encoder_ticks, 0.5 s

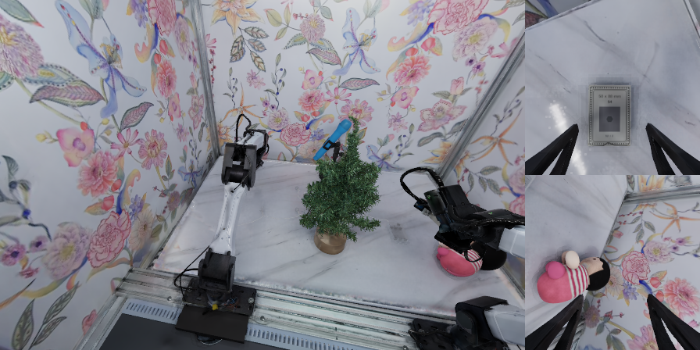R joints 23 53 34 -39 56 -39, 241 -358 174, 60 -66 -46, 33 -33 89, 82. L joints -1 149 137 -67 -22 -67, 544 362 45, 19 40 -90, 92 -39 3, 90. Camera -261 136 653, 79 14 -59, 18 -98 0
2307,2653,2436,1607,2687,1610,82,2033,3747,3605,1289,1797,1286,90

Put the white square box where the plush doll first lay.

2307,2653,2436,1607,2687,1610,83,2042,3780,3595,1317,1777,1303,89
